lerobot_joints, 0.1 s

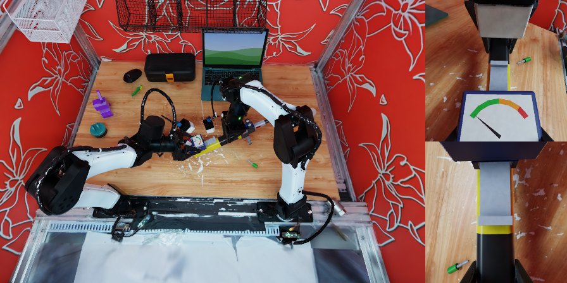R joints 31 113 93 -78 -18 -77, 264 -89 99, -28 20 -94, 93 30 -22, 33. L joints -32 78 26 18 39 8, 222 36 102, 21 -88 -43, -92 -33 23, 60. Camera -154 -33 869, 46 0 -89, 2 -100 1
{"right_j1.pos": 30.6, "right_j2.pos": 113.0, "right_j3.pos": 93.4, "right_j4.pos": -78.3, "right_j5.pos": -18.1, "right_j6.pos": -77.4, "right_grip.pos": 34, "left_j1.pos": -31.9, "left_j2.pos": 77.5, "left_j3.pos": 26.1, "left_j4.pos": 17.8, "left_j5.pos": 39.0, "left_j6.pos": 8.1, "left_grip.pos": 62}

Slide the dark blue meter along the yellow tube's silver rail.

{"right_j1.pos": 31.0, "right_j2.pos": 113.0, "right_j3.pos": 93.3, "right_j4.pos": -78.2, "right_j5.pos": -19.4, "right_j6.pos": -77.6, "right_grip.pos": 22, "left_j1.pos": -32.9, "left_j2.pos": 78.5, "left_j3.pos": 25.5, "left_j4.pos": 23.3, "left_j5.pos": 38.6, "left_j6.pos": 5.5, "left_grip.pos": 59}
